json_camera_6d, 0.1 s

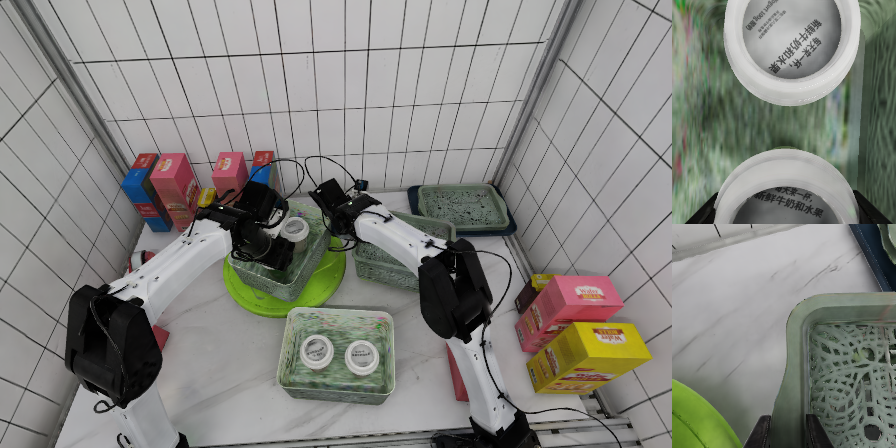R 60 10 919, 22 4 97, 96 18 -22, 22. L -144 76 825, 17 32 93, 93 27 -26, 70. Camera 818, -2 -66 -75
{"right": {"position": [0.060, 0.010, 0.919], "rotation": [0.189, -0.982, 0.001, 0.957, 0.184, -0.225], "gripper": 0.022}, "left": {"position": [-0.144, 0.076, 0.825], "rotation": [0.331, -0.909, 0.252, 0.928, 0.266, -0.259], "gripper": 0.070}}

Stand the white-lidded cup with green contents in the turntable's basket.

{"right": {"position": [0.060, 0.010, 0.919], "rotation": [0.189, -0.982, 0.001, 0.957, 0.184, -0.225], "gripper": 0.000}, "left": {"position": [-0.144, 0.083, 0.832], "rotation": [0.331, -0.907, 0.259, 0.928, 0.264, -0.261], "gripper": 0.060}}
